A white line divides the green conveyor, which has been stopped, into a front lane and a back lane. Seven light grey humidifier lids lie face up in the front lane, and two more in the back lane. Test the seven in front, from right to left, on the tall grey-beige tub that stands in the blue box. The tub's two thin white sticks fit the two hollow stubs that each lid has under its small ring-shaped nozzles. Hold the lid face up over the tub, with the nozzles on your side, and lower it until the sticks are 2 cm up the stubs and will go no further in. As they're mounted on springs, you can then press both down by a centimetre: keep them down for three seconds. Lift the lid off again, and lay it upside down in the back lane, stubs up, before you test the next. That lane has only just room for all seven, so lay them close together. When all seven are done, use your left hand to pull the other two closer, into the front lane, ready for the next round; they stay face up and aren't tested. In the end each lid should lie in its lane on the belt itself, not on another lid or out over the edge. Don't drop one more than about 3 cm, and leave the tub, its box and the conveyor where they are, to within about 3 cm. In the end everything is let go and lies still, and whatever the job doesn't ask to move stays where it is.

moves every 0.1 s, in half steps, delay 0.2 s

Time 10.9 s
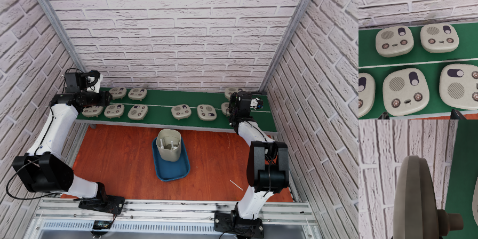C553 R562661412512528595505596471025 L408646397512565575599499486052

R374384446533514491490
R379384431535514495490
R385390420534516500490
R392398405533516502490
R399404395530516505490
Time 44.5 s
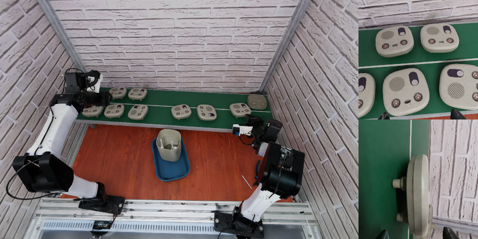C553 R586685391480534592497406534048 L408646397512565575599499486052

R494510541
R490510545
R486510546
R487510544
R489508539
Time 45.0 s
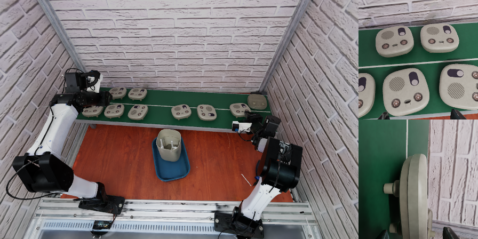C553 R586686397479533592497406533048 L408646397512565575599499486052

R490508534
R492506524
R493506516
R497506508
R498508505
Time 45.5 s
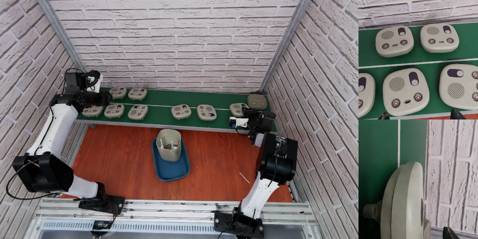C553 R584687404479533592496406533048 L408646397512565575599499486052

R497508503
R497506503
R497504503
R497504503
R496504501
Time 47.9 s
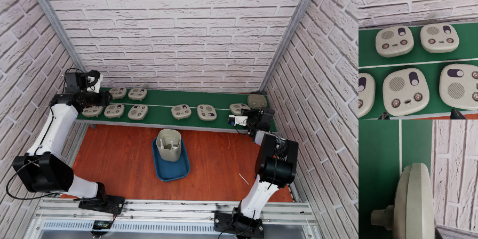C553 R582684403482542589499409542025 L408646397512565575599499486052

R387338525529518476490
R375368510531520479490
R373384498530524482490
R375386482534526487490
R377376471537528490490
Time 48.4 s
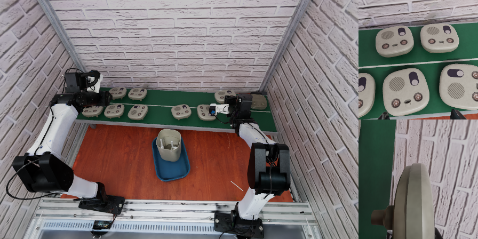C553 R552665409488536592485407534025 L408646397512565575599499486052

R385364452543530496490
R393360439546532502490
R402360420546534508490
R412366406544534513490
R425372390541534518490
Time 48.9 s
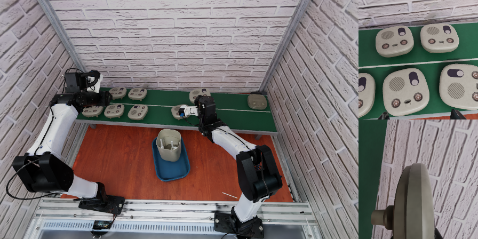C553 R517655400494526596477406524025 L408646397512565575599499486052

R434376380539534523490
R449384368538536530490
R458392360535536536490
R473420354531534542490
R485446351526532544490
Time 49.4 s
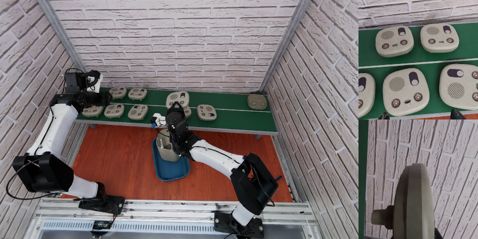C553 R493645379499513599481403512025 L408646397512565575599499486052

R500484367520526541490
R506508384515520539490
R519524422510516532490
R522536451508514525490
R522536479505512519490
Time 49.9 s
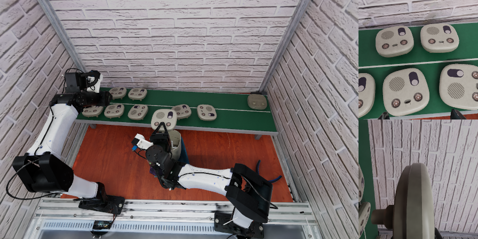C553 R481648350503503600494400503025 L408646397512565575599499486052

R520534490505510513490
R519516493505508513490
R517504493505508513490
R517492493504506511490
R515490494504506509490
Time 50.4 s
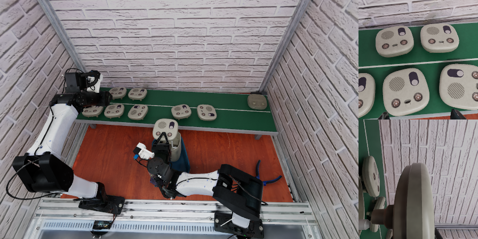C553 R482657348506503600496400503025 L408646397512565575599499486052

R515488494504504509490
R513488495503504507490
R513490495503504507490
R512490493503504507490
R510490494502504506490
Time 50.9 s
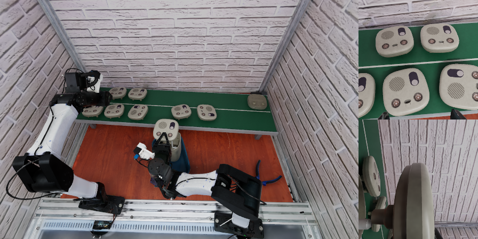C553 R483657348507502600498400502025 L408646397512565575599499486052

R509488495
R506488498
R504490499
R504490499
R502492499
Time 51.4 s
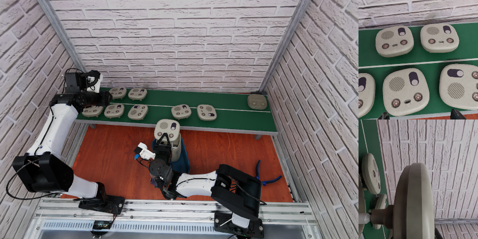C553 R484657348508502600499400502025 L408646397512565575599499486052

R502492499
R500494500
hold
hold
hold
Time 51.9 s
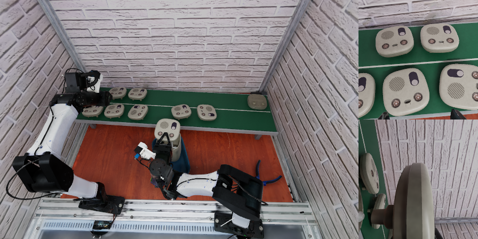C553 R484656348509501600500400501025 L408646397512565575599499486052

hold
R497502497
R494502496
R494502496
R497502499
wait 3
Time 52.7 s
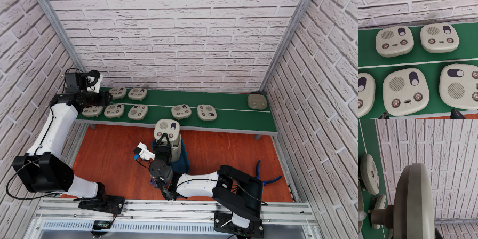C553 R484656347508501600500400501025 L408646397512565575599499486052

R499504503
R499506503500502500490
R499512503
R499516503
R497524503
R497534503
R497542503
R499546503
R501546502
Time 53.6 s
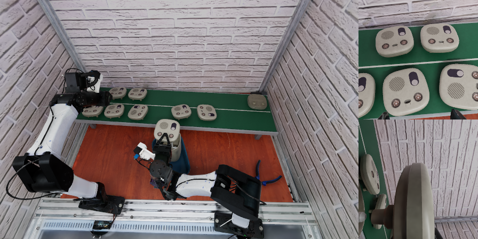C553 R483657347509501600502400501025 L408646397512565575599499486052

R501544502
R501540502
R501540502
R501534502
R501528502
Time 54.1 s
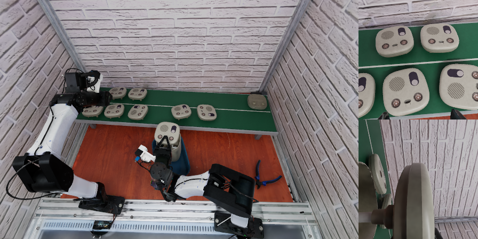C553 R483662347509501600502400501025 L408646397512565575599499486052

R501528502498500494490
R501528502497500493490
R501530502496500491490
R501530502496500491490
R501528502496500491490
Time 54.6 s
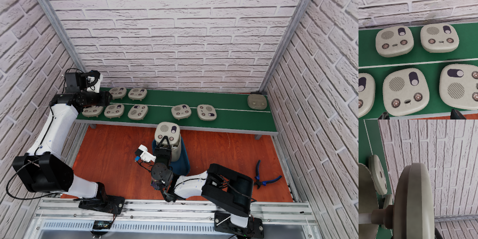C553 R483662347509500600504400500025 L408646397512565575599499486052

R501524502496500491490
R501520502496500491490
R501516502497500493490
R500512500498500494490
R500508500
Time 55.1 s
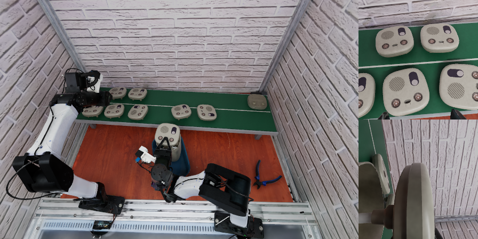C553 R483665347509501600503400500025 L408646397512565575599499486052

R500506500
hold
hold
hold
hold
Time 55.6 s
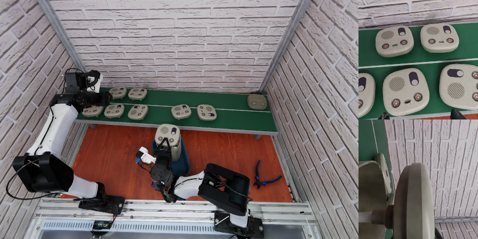C553 R483666347509501600501400501025 L408646397512565575599499486052

hold
hold
hold
hold
hold
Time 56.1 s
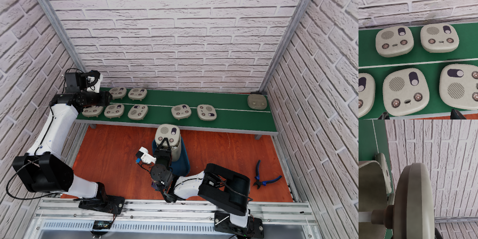C553 R483666347509501600500400501025 L408646397512565575599499486052

hold
hold
hold
hold
hold
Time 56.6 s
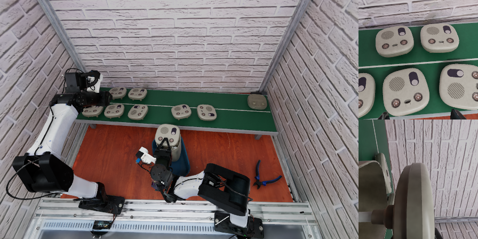C553 R483666347509501600500400501025 L408646397512565575599499486052

hold
hold
hold
hold
hold
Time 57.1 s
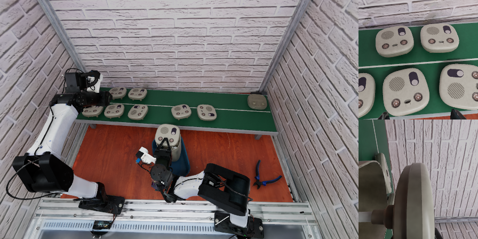C553 R483666347509501600500400501025 L408646397512565575599499486052

hold
hold
hold
hold
hold
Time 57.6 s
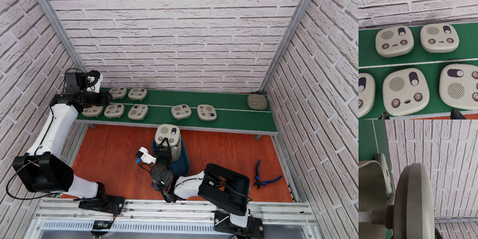C553 R483666347509501600500400501025 L408646397512565575599499486052

hold
hold
hold
hold
hold
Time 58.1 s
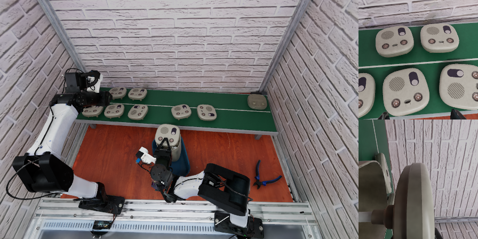C553 R483666347509501600500400501025 L408646397512565575599499486052

hold
hold
hold
hold
hold
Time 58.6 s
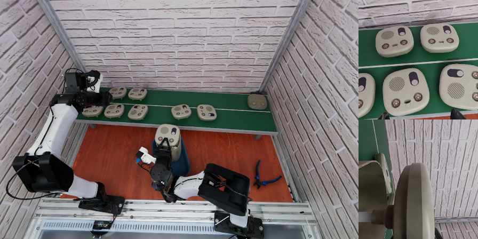C553 R483666347509501600500400501025 L408646397512565575599499486052

hold
R500486500
R500472500
R500460500
R500448500
R500434500
R501426502502500506490
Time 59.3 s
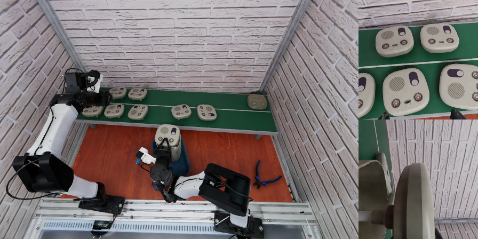C553 R483665347509502600498400502025 L408646397512565575599499486052

R501432502503502507490
R501440502504502511490
R500448500504500511490
R500452500505500513490
R500450500505500513490
